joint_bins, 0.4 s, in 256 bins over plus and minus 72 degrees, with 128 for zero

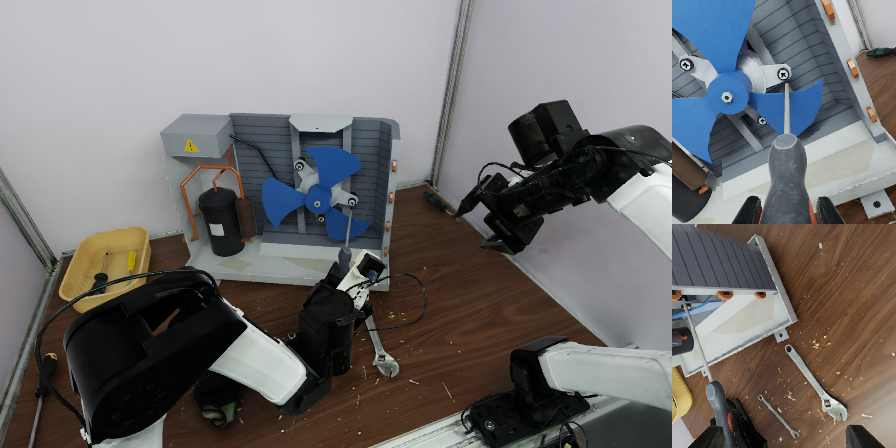R joints 3 48 70 -73 -7 63, 201 -274 279, 58 15 -80, -66 -48 -57, 61. L joints -67 106 40 65 -43 30, 273 -63 175, 90 -43 -4, -39 -77 -51, 31. Camera -191 114 657, 76 -27 -59, -34 -94 0

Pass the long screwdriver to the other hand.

128 128 128 128 128 128 169 129 129 128 130 129 176 0
